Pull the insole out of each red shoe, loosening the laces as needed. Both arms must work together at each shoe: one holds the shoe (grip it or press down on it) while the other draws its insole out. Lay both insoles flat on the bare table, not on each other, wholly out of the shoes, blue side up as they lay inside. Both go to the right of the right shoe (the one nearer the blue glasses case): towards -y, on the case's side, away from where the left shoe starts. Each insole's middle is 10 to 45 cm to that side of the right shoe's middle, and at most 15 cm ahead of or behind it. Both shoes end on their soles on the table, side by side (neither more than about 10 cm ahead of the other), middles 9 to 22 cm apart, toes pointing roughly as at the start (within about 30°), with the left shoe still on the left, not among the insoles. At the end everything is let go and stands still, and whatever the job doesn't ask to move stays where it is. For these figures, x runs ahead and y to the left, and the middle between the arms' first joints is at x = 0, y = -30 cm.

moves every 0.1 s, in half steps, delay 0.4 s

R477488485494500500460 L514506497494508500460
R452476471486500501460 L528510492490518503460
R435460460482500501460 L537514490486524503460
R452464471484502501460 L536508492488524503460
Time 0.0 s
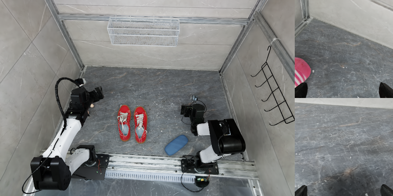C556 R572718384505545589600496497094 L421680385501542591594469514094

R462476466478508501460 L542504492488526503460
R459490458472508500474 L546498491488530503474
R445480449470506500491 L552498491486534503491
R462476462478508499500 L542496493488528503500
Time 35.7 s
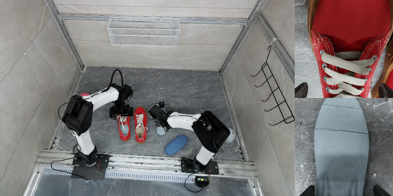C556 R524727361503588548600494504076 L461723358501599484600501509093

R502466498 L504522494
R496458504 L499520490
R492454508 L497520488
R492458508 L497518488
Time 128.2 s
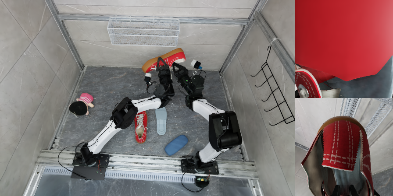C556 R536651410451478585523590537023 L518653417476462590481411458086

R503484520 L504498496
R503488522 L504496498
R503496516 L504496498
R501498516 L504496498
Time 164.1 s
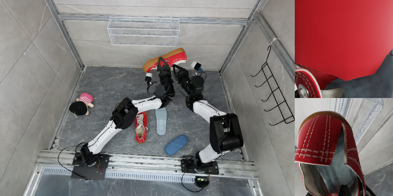C556 R537653409453483587524592531000 L520651415478461589479413456086

R502492500
R502492500 L498496498
R502492500 L498496498
R502492500 L498496500
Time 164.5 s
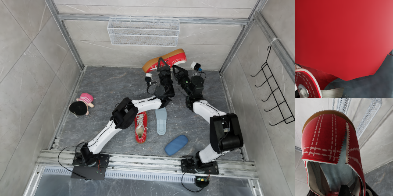C556 R537654409453484587525592530000 L520653416478461590481412457086

R510488501510502501500 L498496500
R518486505518504503500 L498496500
R525486511524502505500 L498496498
R525488517526498506500 L498496498
R519484517526496506500 L498496498
R509478510526494506500 L498496498
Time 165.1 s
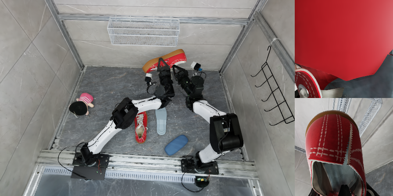C556 R537653409453482586524592532000 L520653416478462590481411458086

R498464498528492506500 L498494498
R495454490528492506500 L498494498
R495448488528492506500 L498494498
R493446486530492506500 L498494498
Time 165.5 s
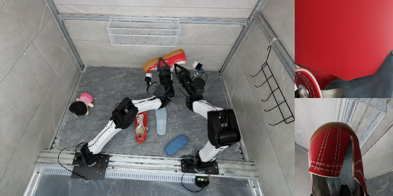C556 R540653411453473584522588541000 L520653416478462590482411458086

R493456490524494505500 L500494498
R496466494518496503500 L500494498
R500472498512496503500 L500494498
R500478500510498503500 L500494498
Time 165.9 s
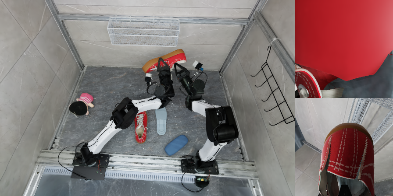C556 R539649410451463579518584551000 L520653416478462590482411458086

R500480502508498502500 L500494498
R500482504508498502500 L498494498
R500486504 L498494500
R500490500 L498496500
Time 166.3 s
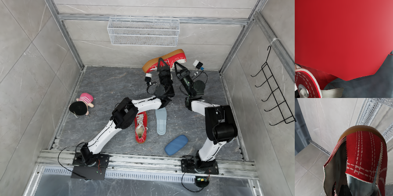C556 R538647409451459577517582555000 L520653416478462590482411458086

R500496500
hold
hold
hold
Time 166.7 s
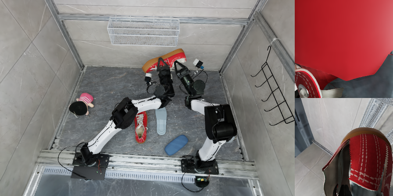C556 R538645409450456575516580558000 L519652416478462590481411458086

hold
R502512506484506497500
R503522510468512494500
R505524512465512492523
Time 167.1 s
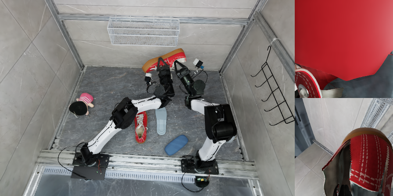C556 R538645409450456574516580558000 L519652416478462590481412458086

R504516506471512492523
R502516506480510493517
R498512506486508495500 L502504500
R494504508490506497500 L502504500
R493498510492504496500 L502504500
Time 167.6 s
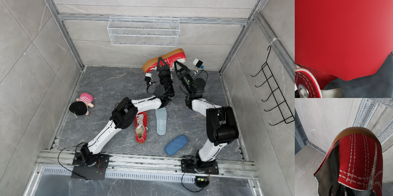C556 R539648411452467581519586547022 L519652416478462590480412457086

R493494510494504498500
R495496512496504498500 L504504500
R493500514496504498500 L506504498
R493502516496504498500 L506504498
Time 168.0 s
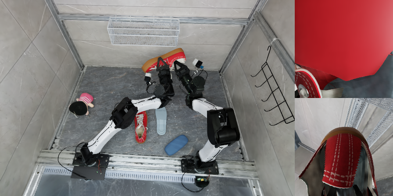C556 R538649412452471583521588543022 L518652416477462589480412457086

R493502514496504498500 L506502498
R494502508496504498500 L508502498
R496504506496504498500 L508502498
R496504504 L508502498
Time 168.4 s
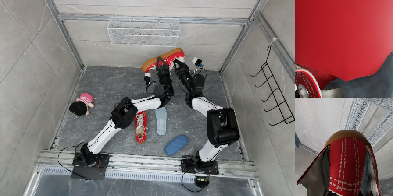C556 R538647413453471583521588543022 L518652417476462589480412457086

R494504504 L508502498
R494502504 L508502498
R496502502 L506502498
R496502500 L506502498
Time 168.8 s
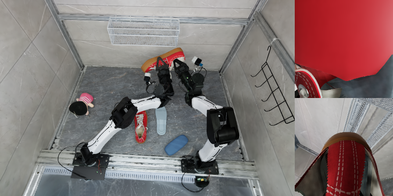C556 R538647414453471583521588542022 L518652417476462589481412457086

R496502498 L506502498
R496500498 L506502498
R498500498 L506502498
L506502498
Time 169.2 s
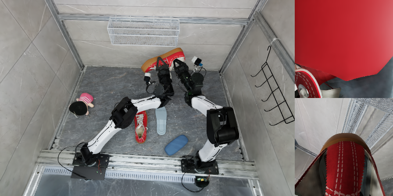C556 R538647415455473585522589541022 L518652417476462589481411458086

L504502498
R498500496 L504500500
R498498496
R498498496
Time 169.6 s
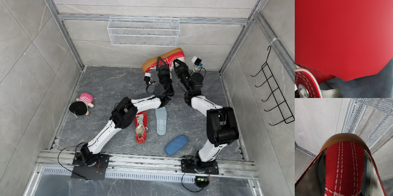C556 R538648415455473585523589540022 L518652416477462590481411458086

hold
R498498496
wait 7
R498502500498500498500
R498504502496500498500
R498504506494502498500
R498506508494502498500
R499504510494502498500
R501500512494504498500
R503498512
R505498510
R506496508
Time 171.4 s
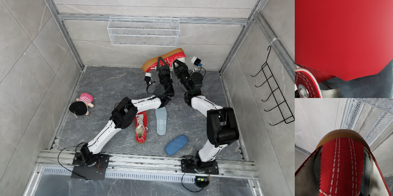C556 R537649415454476586523590538022 L519652416478462590482411458086

R506496508
R506496508
R506496508
R508496506
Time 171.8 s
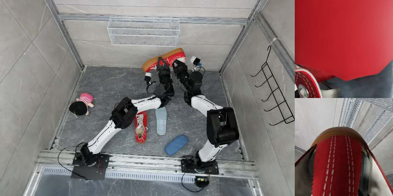C556 R536649416454477586523590536022 L519652416478462590481411458086

R506498506
R506498504
R506498504
R506498504
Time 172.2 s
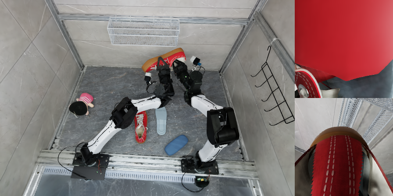C556 R536649416454478586524590536022 L519652417477462590481411458086

R506498504
R506498504
R506498504
R506498504
R506498504
R506498504
R506498504
R506498504
R506502506498502500500
R506508506496502500500
R504508506496502500494 L500504500
R504508506496502500494 L502504498
R502512506 L500504500
R500518504494500498500 L500506500
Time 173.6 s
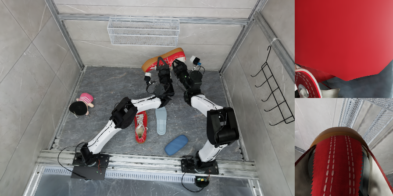C556 R536649416454478586524590536022 L519652417477462590481412457086

R500520504494500498492 L500506500
R500520504494500498492 L500506502
R500520504494498498495 L498504502
R500520504494498498500
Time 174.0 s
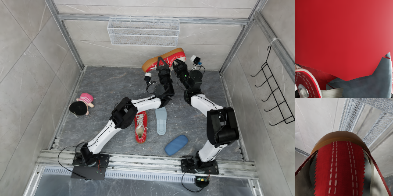C556 R536647417455477587525590536017 L519652416477461589481412457086

R498520504494498498500
R500520504
R498520504
R498520504
